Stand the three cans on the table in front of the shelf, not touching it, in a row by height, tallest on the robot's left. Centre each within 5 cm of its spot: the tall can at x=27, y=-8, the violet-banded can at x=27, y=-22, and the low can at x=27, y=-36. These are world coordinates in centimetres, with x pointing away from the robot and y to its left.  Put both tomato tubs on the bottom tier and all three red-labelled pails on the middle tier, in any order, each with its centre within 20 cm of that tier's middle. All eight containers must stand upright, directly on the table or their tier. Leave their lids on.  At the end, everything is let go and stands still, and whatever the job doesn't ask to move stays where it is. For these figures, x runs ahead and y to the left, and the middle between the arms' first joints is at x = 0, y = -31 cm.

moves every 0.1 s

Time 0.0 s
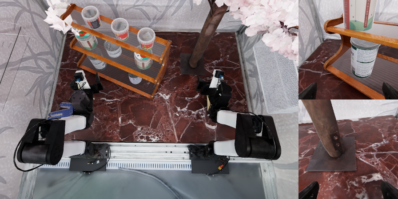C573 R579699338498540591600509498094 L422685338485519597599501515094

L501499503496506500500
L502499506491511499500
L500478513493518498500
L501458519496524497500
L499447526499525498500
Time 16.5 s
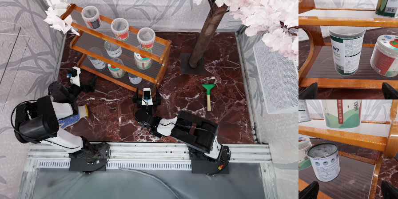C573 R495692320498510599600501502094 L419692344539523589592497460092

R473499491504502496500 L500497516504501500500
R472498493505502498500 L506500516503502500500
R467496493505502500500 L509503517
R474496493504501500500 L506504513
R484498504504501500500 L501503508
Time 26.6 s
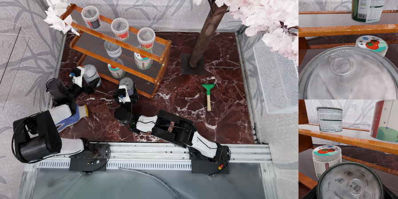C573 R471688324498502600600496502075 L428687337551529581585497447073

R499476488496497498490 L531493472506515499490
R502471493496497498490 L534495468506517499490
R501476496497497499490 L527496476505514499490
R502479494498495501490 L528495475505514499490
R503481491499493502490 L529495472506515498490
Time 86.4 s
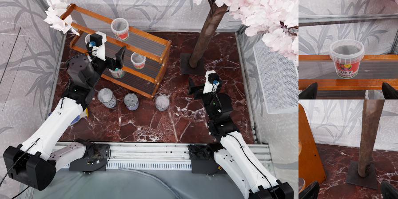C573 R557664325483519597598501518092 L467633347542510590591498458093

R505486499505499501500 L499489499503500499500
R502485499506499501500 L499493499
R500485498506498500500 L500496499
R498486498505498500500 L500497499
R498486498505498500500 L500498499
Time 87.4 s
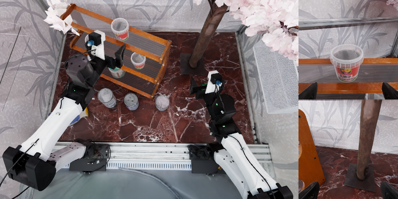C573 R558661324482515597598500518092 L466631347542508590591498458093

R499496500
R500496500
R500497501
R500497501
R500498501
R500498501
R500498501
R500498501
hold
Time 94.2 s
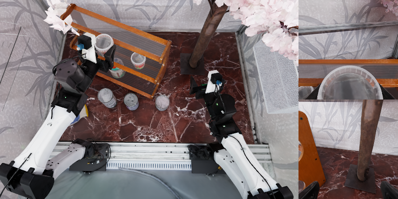C573 R558660324481515597598500519092 L460628341539505592592499461069

L487525497508499498490
L490526501506499499490
L492523503506499499490
L490534504504499500490
L491534505
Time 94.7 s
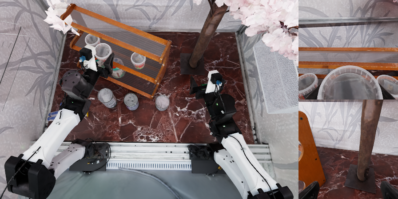C573 R558660324481515597598500519092 L456641342536503593593500464069

L491535504501499500490
L492533503502499500490
L490538502501498500490
L498533513
L506523524500499500490
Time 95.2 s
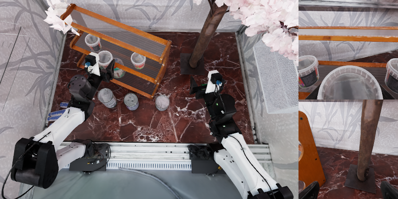C573 R558660324481515597598500519092 L453657345534507594594499466069

L513511534
L516499537502499500490
L513491529504499499490
L510492524504499499490
L507498521503499499490
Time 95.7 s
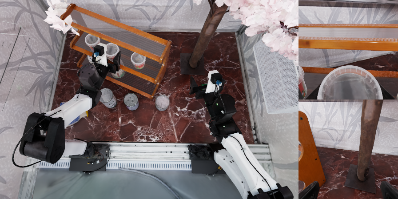C573 R558660324481515597598500519093 L459659357534507594594499466069

L507502520
L506503515502500500490
L503504509
L500506505
L499508503501500500490
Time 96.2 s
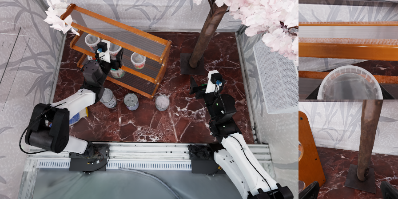C573 R558660324481515597598500519093 L461661362534507594594499466069

L499509502
L499511501499500500490
L498513501
L498513501
L498511500
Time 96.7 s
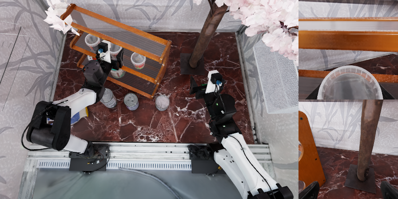C573 R558660324481515597598500519093 L461663363534508594594499466069

L498509499
L498508499
L498508499
L498508499
L499509498
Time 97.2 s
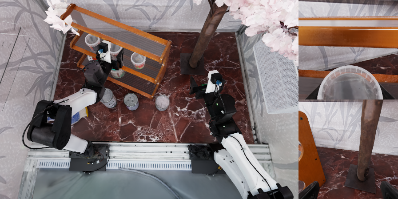C573 R558660324481515597598500519093 L461663363534507594594499466070

L499507498
L499505499
hold
hold
hold
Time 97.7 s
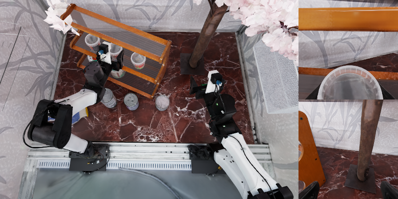C573 R558660324481515597598500519093 L461665362534508594594499466070

L499509499498500501490
L499516499496500501490
L499515499497500501525
L499514499496500501525
L500514499496500501522
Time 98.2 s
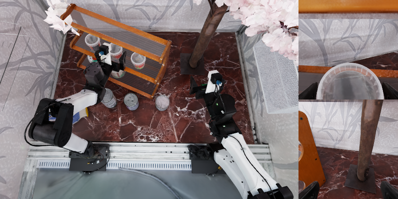C573 R558660324481515597598500519093 L461666362534508594594499466092

L500510500497500501500
L500508500497500501500
L500508500497500501500
L496505490496500501500
L491504481494500502500
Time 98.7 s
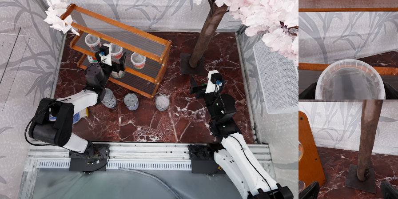C573 R558660324481515597598500519093 L461668361533510594594498467092

L486501469493500502500
L484497461493500503500
L489495470495501502500
L485496472496498502500
L479500472495496502500
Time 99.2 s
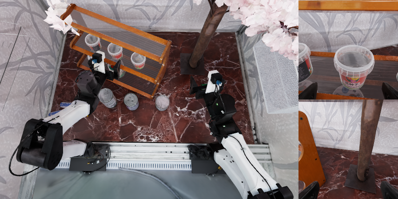C573 R558660324481515597598500519093 L454667349531515594595498468092

L474503469494494503500
L469499470495492503500
L467500472496490502500
L465505473494490502500
L465507472494490502500
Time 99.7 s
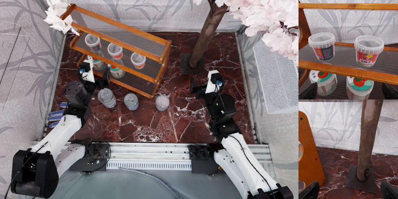C573 R558660324481515597598500519093 L441665338521519596598498479092

L465506470494491502500
L470507471494493502500
L473505474495493501500
L478505478495495501500
L482505481496496501500
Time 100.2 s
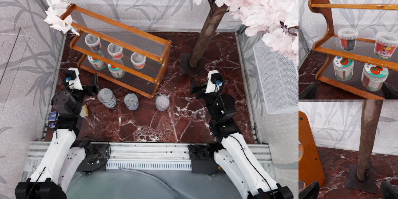C573 R558660324481515597598500519093 L427664329508520598600498492092

L486504484497497500500
L493505489497499500500
L492495492501498500500
L490484493505497501500
L492484494505498501500
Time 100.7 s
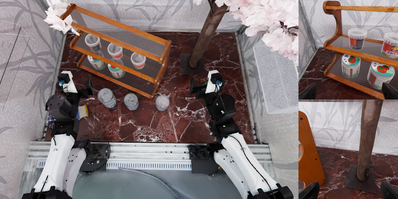C573 R558660324481515597598500519093 L422661326502518598600498498092

L497489496503499501500
L501495498
L502497499
L502497499
L502497499
L501496499
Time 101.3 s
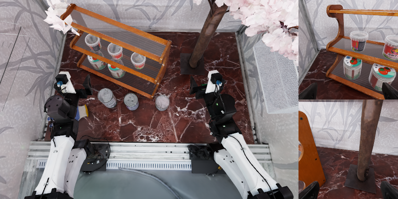C573 R558660324481515597598500519093 L421661325502517598600499499092

L501496499
L500496500
L500496501
L500496501
L501496501
L500497501
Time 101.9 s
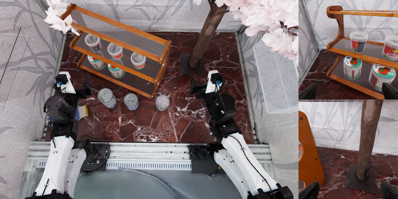C573 R558660324481515597598500519093 L421660325502517599600499499092

hold
hold
hold
hold
hold
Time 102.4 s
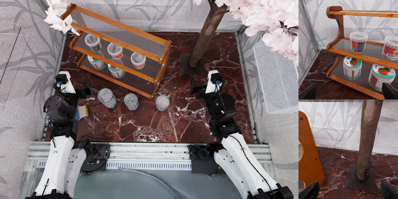C573 R558660324481515597598500519093 L421660325502517599600499498092

hold
hold
hold
hold
hold
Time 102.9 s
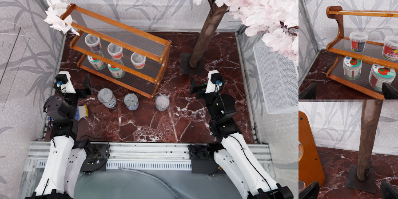C573 R558660324481515597598500519093 L421660325502517599600499498093

hold
hold
hold
hold
hold
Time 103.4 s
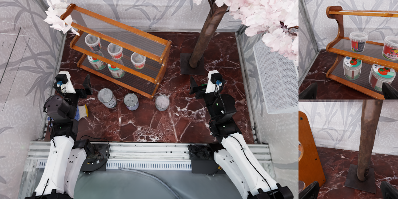C573 R558660324481515597598500519093 L421660325502517599600499498093

done
